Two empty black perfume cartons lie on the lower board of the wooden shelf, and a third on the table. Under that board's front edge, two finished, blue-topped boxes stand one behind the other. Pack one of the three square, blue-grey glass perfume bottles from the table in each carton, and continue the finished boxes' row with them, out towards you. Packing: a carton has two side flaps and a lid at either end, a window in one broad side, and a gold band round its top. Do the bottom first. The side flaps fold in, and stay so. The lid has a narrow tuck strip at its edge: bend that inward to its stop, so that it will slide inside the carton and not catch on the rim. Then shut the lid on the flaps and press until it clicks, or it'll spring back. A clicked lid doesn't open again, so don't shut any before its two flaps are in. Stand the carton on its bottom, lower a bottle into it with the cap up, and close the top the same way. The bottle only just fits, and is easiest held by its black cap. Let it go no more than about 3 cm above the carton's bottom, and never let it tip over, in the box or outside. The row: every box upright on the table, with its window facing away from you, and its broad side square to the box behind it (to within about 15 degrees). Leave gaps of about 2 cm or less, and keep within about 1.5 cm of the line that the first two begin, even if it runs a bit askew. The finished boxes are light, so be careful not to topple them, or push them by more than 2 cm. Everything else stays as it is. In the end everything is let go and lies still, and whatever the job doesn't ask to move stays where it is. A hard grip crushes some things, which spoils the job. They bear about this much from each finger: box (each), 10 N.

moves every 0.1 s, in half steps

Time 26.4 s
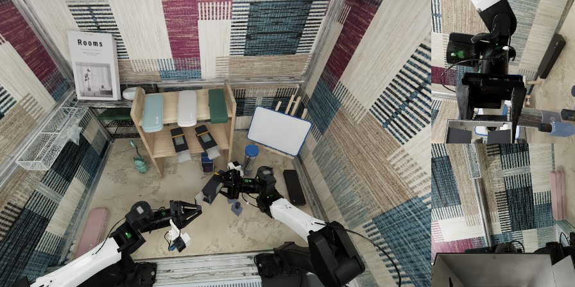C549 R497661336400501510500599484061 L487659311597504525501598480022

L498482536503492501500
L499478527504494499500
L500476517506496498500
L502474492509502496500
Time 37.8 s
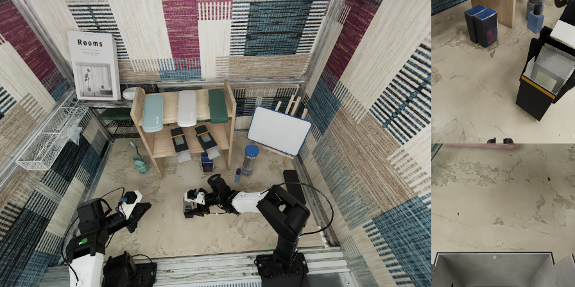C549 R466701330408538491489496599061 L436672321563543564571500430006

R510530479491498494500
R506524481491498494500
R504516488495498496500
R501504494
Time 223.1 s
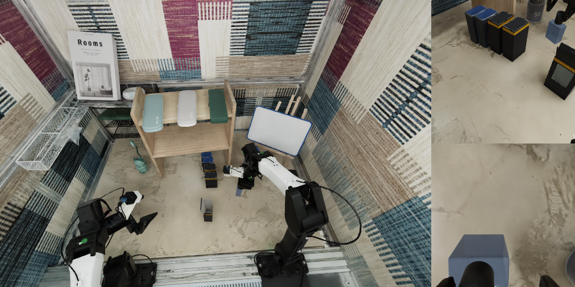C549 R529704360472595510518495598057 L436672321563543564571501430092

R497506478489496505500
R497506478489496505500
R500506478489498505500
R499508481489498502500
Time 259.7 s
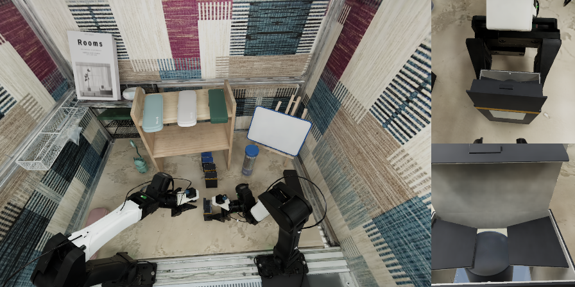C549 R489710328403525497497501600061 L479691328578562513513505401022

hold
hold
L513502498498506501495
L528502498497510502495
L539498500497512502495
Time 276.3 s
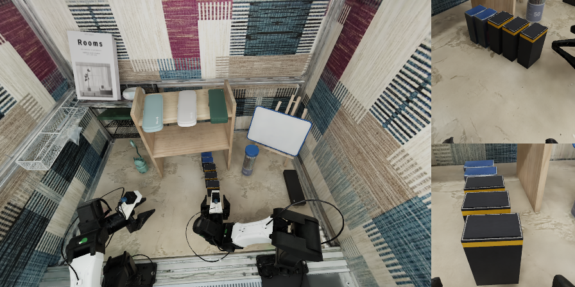C549 R499695338497525597600502503075 L436672321564543564571500429060

done
